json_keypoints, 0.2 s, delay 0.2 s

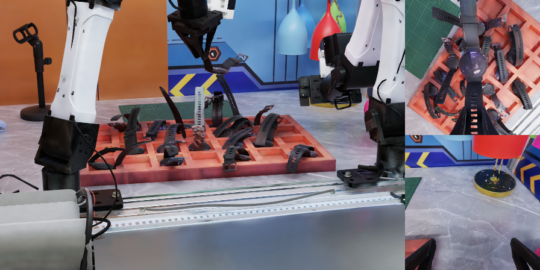R 374 -317 82, 91 -15 -40, -14 -99 4, 96. L 285 2 211, 22 -20 -95, -82 -57 -7, 19. Camera -1071 299 471, 93 -21 -30, -22 -98 0
{"right": {"points": [265.6, -299.8, 129.5, 382.6, -259.8, 79.4, 365.9, -374.9, 83.9]}, "left": {"points": [258.8, 26.4, 325.9, 269.1, -9.0, 210.0, 301.3, 13.1, 212.7]}}

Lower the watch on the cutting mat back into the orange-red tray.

{"right": {"points": [265.6, -299.8, 129.6, 382.6, -260.0, 79.5, 365.8, -375.1, 84.1]}, "left": {"points": [188.9, 0.0, 338.4, 210.3, -35.2, 224.4, 235.3, -12.2, 227.1]}}
